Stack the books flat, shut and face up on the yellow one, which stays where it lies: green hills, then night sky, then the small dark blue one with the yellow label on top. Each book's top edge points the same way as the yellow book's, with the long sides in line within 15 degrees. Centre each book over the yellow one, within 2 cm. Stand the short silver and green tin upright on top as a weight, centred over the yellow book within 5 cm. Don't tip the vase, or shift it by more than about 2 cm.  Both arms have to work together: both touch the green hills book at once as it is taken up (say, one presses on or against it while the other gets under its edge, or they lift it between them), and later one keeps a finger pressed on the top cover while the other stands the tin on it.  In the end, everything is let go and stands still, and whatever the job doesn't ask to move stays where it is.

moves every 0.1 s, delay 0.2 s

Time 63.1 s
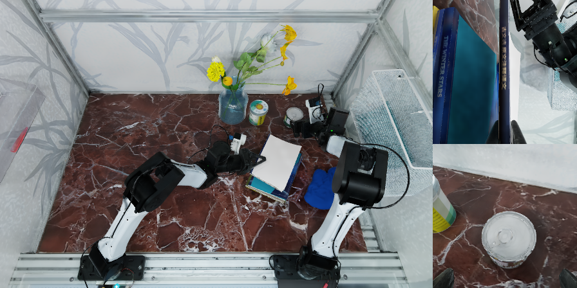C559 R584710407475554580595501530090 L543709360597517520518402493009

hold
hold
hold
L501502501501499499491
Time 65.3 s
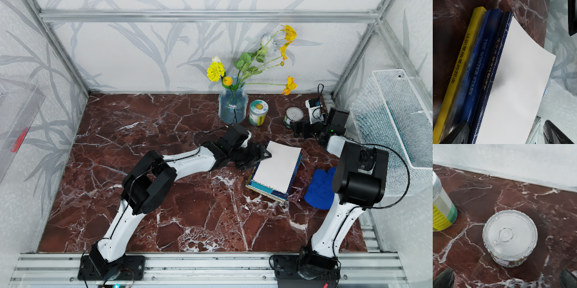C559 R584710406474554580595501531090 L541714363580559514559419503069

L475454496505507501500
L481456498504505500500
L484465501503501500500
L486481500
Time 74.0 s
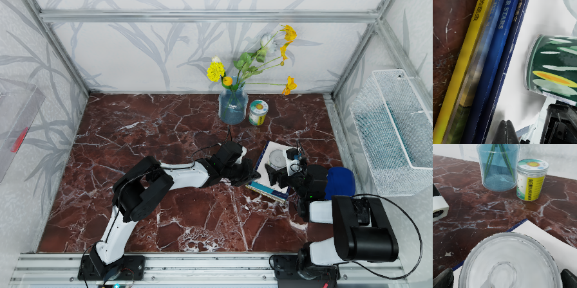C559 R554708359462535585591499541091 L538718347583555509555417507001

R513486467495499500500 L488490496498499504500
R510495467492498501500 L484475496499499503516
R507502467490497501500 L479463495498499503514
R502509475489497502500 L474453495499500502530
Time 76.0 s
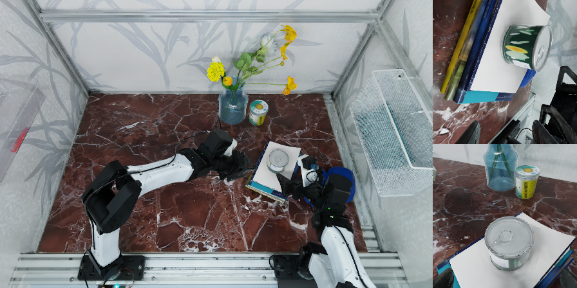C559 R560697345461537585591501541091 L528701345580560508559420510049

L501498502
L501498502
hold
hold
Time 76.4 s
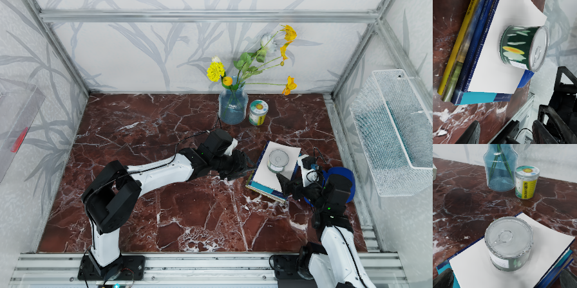C559 R560697345461537585591501541091 L528700345580559508558419509049

hold
L499502500
L499502500
L499502500
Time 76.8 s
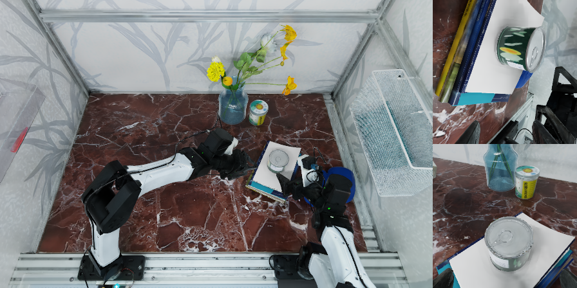C559 R560697345461537585591501541091 L528699345581559509558419509049

L499502500
L499502500
L499502500
L499502500
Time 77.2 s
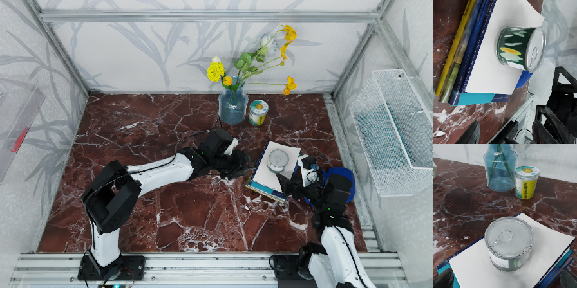C559 R560697345461537585591501541091 L528699345581559509558419509049

hold
hold
L500502499
hold
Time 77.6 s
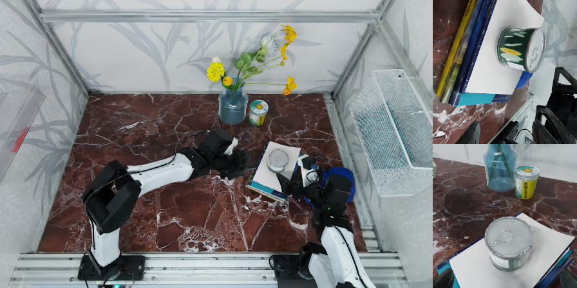C559 R560697345461537585591501541091 L528700345581559509558419509049

hold
hold
hold
hold
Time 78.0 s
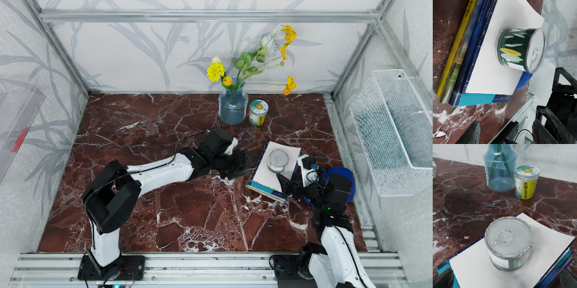C559 R560697345461537585591501541091 L528700345580559509558419509049

done
